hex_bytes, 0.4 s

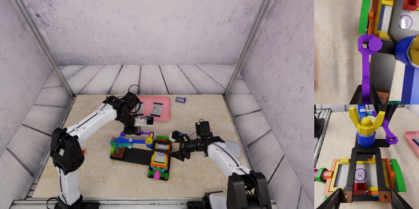R 68 749 378, -85 50 16, 19 0 98, 68. L -98 735 456, 37 93 -1, -1 -1 -100, 9. Camera 892, 0 75 66, 100 0 0

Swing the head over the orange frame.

80080080080380180B59D80081C7F57EF855883FFF
